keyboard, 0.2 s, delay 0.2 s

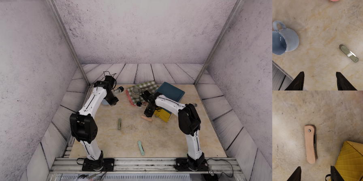R 101 826 476, -8 99 9, 47 -5 88, 47. L -180 705 512, 3 97 26, 68 17 -72, 48. Camera 903, 0 75 66, 100 0 0

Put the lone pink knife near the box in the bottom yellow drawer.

-
